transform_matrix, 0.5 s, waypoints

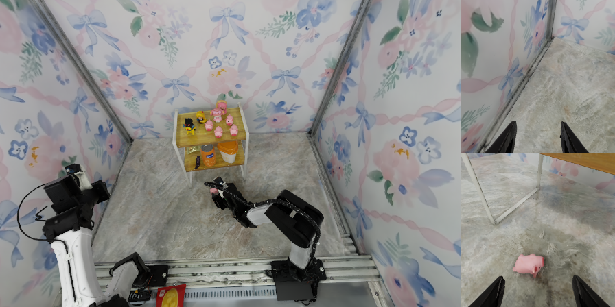R 333 -3 71, 75 49 -45, 58 -81 9, 69. L 253 432 281, 74 34 -58, 42 -91 1, 48. Camera -100 -71 892, 62 1 -78, -3 -100 -3
right matrix: 0.321 0.582 0.747 0.333 0.325 -0.809 0.490 -0.003 0.889 0.085 -0.449 0.071; gripper: 0.069
left matrix: 0.524 0.417 0.743 0.253 0.245 -0.909 0.337 0.432 0.816 0.005 -0.578 0.281; gripper: 0.048

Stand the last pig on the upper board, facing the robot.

right matrix: 0.278 0.624 0.730 0.327 0.353 -0.774 0.526 0.005 0.893 0.111 -0.435 0.041
left matrix: 0.520 0.421 0.744 0.253 0.243 -0.907 0.343 0.433 0.819 0.003 -0.574 0.282; gripper: 0.049
